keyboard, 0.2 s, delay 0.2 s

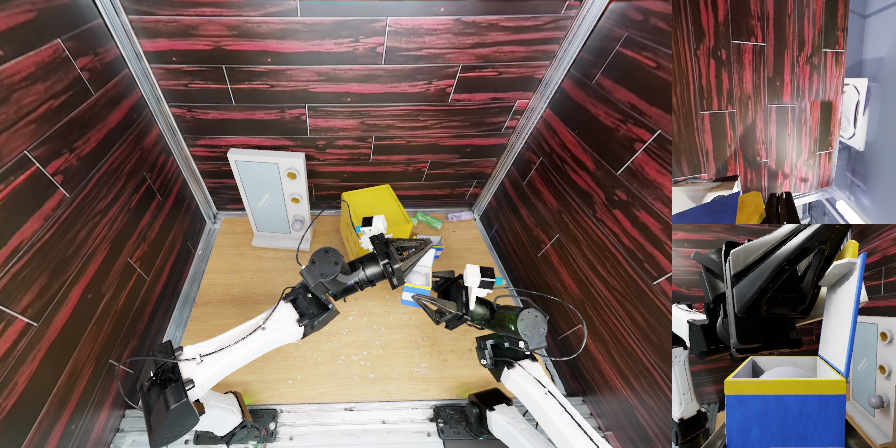R 175 504 273, -93 -27 26, 26 6 96, 49. L 165 400 301, 90 -33 27, -34 -94 -1, 0. Camera 882, 1 75 66, 100 -1 0

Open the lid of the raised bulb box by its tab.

R> x2 L> a1 f8 w14 l1
